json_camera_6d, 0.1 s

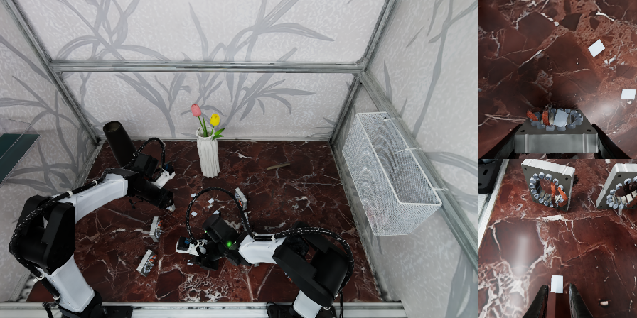R -151 324 803, -75 43 50, -1 -77 64, 24. L -283 152 924, 21 40 89, 88 33 -35, 67. Camera 867, 1 -64 -76
{"right": {"position": [-0.151, 0.324, 0.803], "rotation": [-0.663, -0.476, -0.577, -0.009, -0.766, 0.642], "gripper": 0.024}, "left": {"position": [-0.283, 0.152, 0.924], "rotation": [0.437, -0.853, 0.283, 0.875, 0.331, -0.353], "gripper": 0.067}}

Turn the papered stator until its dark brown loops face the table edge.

{"right": {"position": [-0.151, 0.325, 0.803], "rotation": [-0.664, -0.479, -0.573, -0.007, -0.763, 0.646], "gripper": 0.025}, "left": {"position": [-0.290, 0.125, 0.926], "rotation": [0.188, -0.951, 0.245, 0.978, 0.160, -0.131], "gripper": 0.027}}
